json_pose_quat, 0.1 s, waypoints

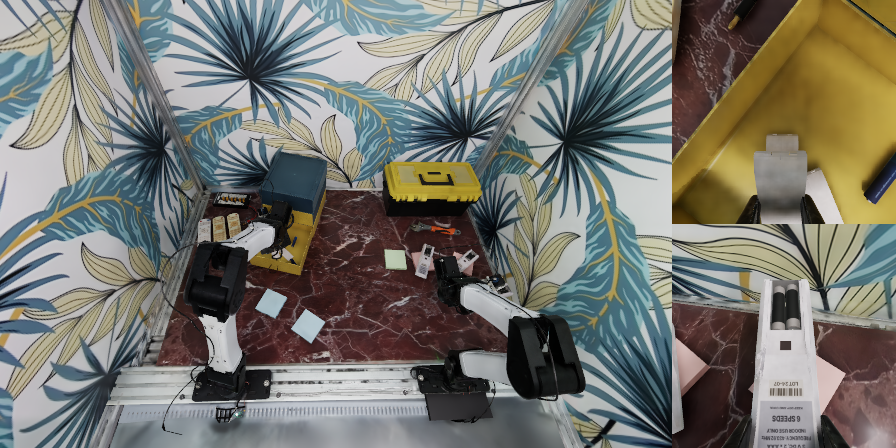R 215 -425 83, 18 -79 -58, -98 -20 -4, 40. L 427 237 59, 40 19 -90, 41 -91 -1, 24. Camera -113 76 901, 60 -6 -80, -3 -100 5
{"right": {"position": [0.215, -0.425, 0.083], "rotation": [0.274, 0.683, -0.571, 0.364], "gripper": 0.040}, "left": {"position": [0.427, 0.237, 0.059], "rotation": [0.051, -0.953, -0.202, -0.222], "gripper": 0.024}}

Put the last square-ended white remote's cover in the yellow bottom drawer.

{"right": {"position": [0.206, -0.427, 0.078], "rotation": [0.300, 0.689, -0.559, 0.350], "gripper": 0.000}, "left": {"position": [0.427, 0.236, 0.059], "rotation": [0.049, -0.953, -0.198, -0.223], "gripper": 0.017}}
